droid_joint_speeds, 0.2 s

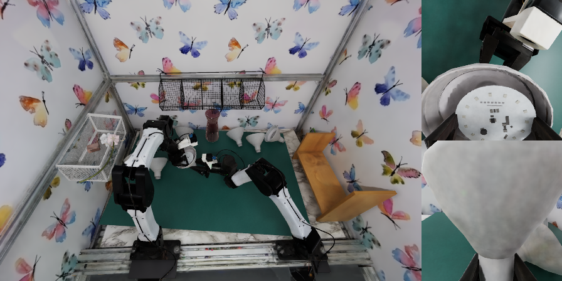R joints 42 146 80 75 -44 -1, 364 168 122, 8 99 13, 99 -9 12, 34. L joints -5 103 95 -75 28 62, 348 202 197, 8 -46 -88, -94 -33 9, 78. Camera -149 81 885, 66 0 -75, 0 -100 1

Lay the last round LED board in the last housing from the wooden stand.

[0.00, 0.00, 0.00, 0.00, 0.00, 0.00, 1.00, -0.01, 0.00, 0.00, 0.00, -0.01, 0.00, 0.24]
